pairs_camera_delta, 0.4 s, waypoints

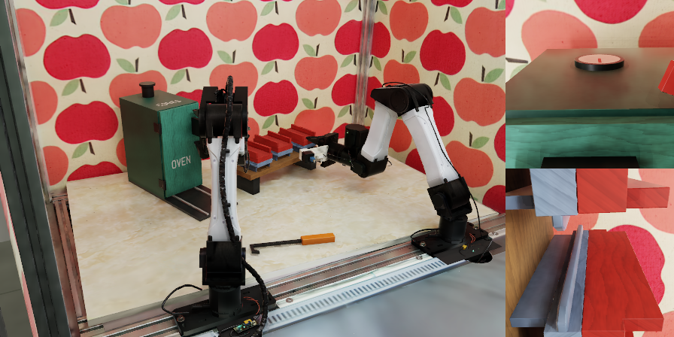R 186 -82 1529, -69 -29 67, 0 -92 -40, 30. L -157 -118 1336, -63 -31 71, 0 92 39, 91. Camera 632, 0 -92 -40

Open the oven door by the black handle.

R: rotation rx=-0.1 ry=+0.0 rz=+0.0 grip=-15 | L: position x=+1 y=+1 z=+2 rotation rx=-0.4 ry=+0.3 rz=+0.3 grip=+1
